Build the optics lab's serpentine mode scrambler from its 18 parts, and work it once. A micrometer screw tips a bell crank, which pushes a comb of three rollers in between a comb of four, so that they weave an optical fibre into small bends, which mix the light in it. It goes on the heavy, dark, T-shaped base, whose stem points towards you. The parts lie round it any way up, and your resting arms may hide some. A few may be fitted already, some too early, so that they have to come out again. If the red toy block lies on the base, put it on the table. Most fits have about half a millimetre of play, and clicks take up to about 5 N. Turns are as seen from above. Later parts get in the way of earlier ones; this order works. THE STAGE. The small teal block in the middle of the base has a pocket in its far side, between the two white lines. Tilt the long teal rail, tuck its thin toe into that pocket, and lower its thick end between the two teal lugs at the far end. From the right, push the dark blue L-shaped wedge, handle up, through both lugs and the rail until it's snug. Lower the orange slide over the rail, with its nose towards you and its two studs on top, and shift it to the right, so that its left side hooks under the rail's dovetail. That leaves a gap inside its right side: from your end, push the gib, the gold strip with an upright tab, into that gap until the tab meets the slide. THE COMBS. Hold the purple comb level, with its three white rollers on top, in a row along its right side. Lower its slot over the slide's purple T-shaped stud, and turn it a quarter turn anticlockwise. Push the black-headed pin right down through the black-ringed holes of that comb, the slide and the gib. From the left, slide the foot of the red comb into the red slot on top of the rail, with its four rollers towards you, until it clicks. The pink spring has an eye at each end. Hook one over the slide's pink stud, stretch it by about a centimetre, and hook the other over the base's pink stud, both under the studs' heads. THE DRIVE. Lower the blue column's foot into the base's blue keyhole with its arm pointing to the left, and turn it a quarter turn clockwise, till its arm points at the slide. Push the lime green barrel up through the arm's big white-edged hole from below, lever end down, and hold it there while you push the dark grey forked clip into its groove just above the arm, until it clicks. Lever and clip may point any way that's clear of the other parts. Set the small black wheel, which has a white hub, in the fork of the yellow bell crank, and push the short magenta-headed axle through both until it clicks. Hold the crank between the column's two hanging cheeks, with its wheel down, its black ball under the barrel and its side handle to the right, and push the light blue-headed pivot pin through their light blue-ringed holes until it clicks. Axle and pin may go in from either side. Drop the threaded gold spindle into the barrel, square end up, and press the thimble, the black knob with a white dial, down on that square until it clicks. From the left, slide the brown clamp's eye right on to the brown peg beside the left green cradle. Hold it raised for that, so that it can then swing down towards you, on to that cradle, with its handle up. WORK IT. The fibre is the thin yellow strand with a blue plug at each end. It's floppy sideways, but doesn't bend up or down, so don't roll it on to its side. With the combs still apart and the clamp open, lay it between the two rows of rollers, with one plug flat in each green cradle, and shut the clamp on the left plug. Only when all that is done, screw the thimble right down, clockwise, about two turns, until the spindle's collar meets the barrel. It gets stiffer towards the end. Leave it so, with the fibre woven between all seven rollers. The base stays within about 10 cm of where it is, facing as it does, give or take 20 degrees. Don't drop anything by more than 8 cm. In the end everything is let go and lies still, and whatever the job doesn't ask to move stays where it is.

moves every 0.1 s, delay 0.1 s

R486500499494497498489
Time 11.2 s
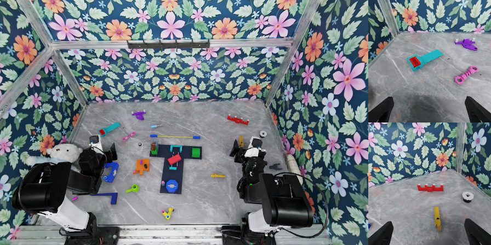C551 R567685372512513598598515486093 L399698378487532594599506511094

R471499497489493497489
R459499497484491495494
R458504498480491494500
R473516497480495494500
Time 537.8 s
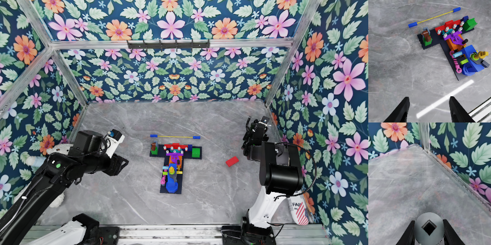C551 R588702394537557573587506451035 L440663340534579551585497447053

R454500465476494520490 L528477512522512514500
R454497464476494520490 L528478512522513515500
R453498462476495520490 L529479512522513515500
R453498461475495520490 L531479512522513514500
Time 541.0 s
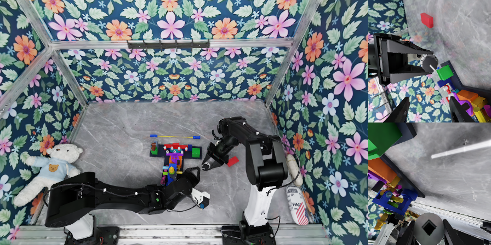C551 R520698348442575468578540452035 L510689337553541574451586487053

L513505496504505499500
L513507496503505500500
L513508495503505500500
L512506495503504499500
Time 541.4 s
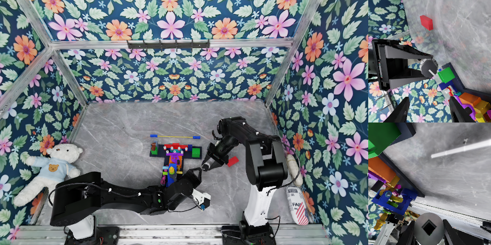C551 R520698347442575468578539452035 L511691337554540574449586490053

L511503496502504499500
L509501496502503498500
R500499502 L508500496501503498500
R500499502 L508500496501502498500
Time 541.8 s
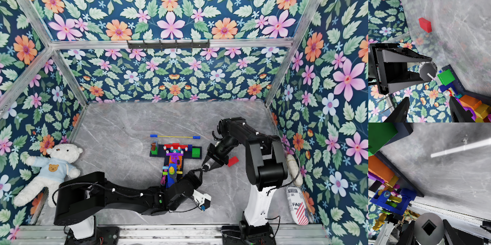C551 R520698347442575468578539452035 L512691337555540574449586492053

R500499502 L507501496
R500499502 L506501496
R500499502 L505499498
L503498499
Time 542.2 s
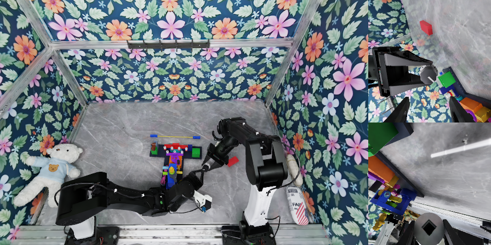C551 R520698347442575468578539452035 L513692336556539573449586493053

L502499500
hold
hold
hold
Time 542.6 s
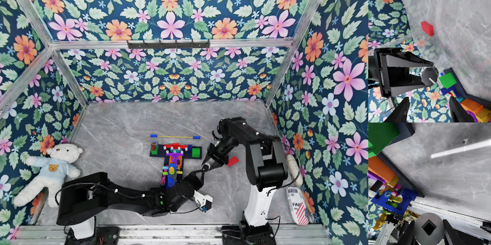C551 R520698348442575468578540452035 L514692336556538573450586493053

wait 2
L503501505
L506503510
L509504514
L510504515499500499500
L508502516
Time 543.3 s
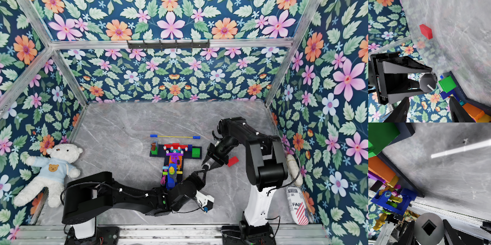C551 R520698348442575468578540452035 L516694337557540572449586493053

L508501515
L508502513
L507502512
L505501511
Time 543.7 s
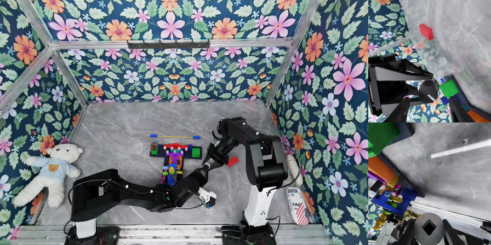C551 R520698348442575468578540452035 L519696341557540572449586493053

L504500511
L504500511
L505500511
L503500509
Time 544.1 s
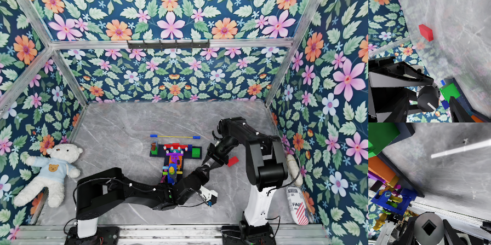C551 R520698348442575468578540452035 L520697342557540572449586493053

L502499507
L500498506
L500498506
L499498505
L499498505
L499498504
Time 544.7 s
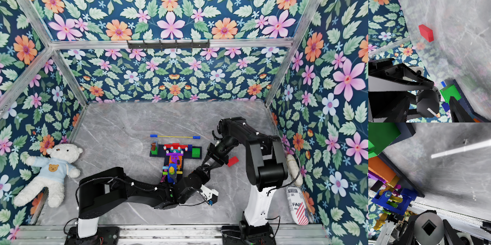C551 R520698348442575468578540452035 L521697343557540572450586493053

L500498503
hold
hold
hold
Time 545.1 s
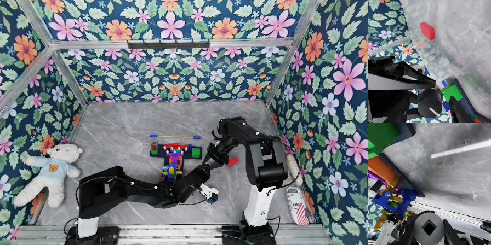C551 R520698348442575468578540452035 L521696344557539572450586493053

hold
L500501500500500500465
L500501500500500500465
L500501500500500500481
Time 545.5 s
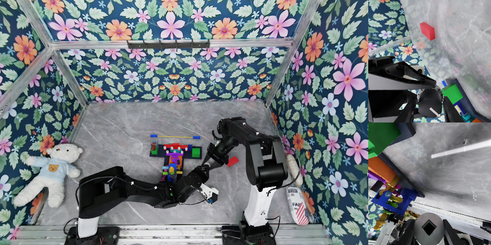C551 R520698348442575469578540452035 L521697344557539572450586492027

L500499500500500500491
L500499500500500500491
L500499500500500500491
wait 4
R500500499500500500516
R500500499500500500516
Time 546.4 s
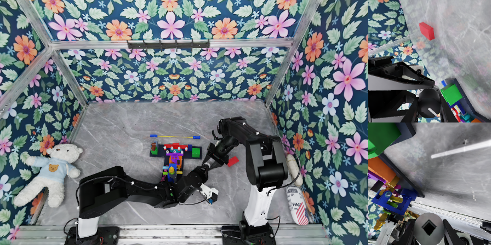C551 R520698348442576469578540452038 L521697344557539572450586492027

R500500499500500500512
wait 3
R506494502
R510489505
R513485507
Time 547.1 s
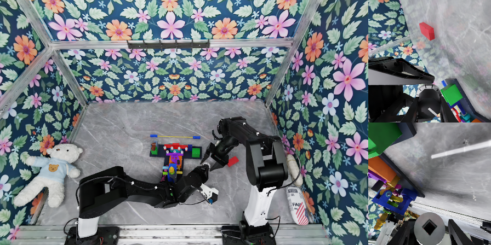C551 R520697348442576469578540452050 L521697344557539572450586493027

R512488505
R512491501
R511493499497499499500
R511493500
